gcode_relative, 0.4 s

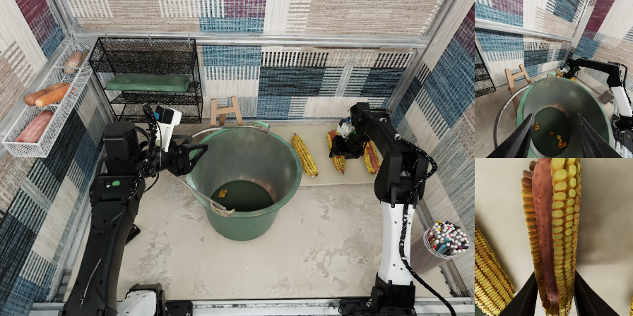R 528 -309 35, 20 16 -97, -5 -98 -18, 47. L 315 183 353, 63 -74 -24, -70 -67 26, 59. Camera -147 94 885, 62 -2 -79, -2 -100 1

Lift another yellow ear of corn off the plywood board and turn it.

T1 G91 G1 X-12.7 Y-0.7 Z48.7 A0.0 B0.2 C0.0 S2.2
